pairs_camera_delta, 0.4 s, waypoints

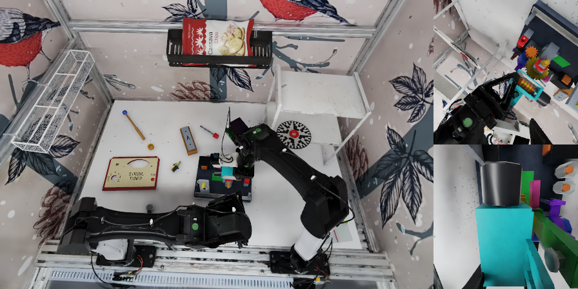R 82 104 856, -14 52 84, 11 -84 54, 36. L 50 163 739, 36 -36 86, -78 38 49, 45. Camera 932, 0 -54 -84

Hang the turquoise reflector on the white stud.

R: position x=-2 y=-9 z=+4 rotation rx=+0.1 ry=-0.7 rz=-0.5 grip=-36 | L: position x=+0 y=+0 z=+0 grip=-1
